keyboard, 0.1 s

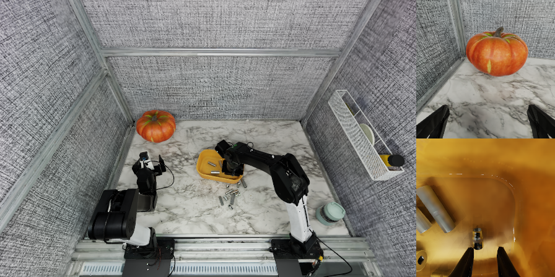R 132 849 452, 9 99 14, 98 -6 -19, 27. L -284 748 475, -23 18 96, 97 0 24, 92. Camera 872, 0 78 63, 100 0 0

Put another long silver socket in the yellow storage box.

R> a3 r18 s7 q2 x1
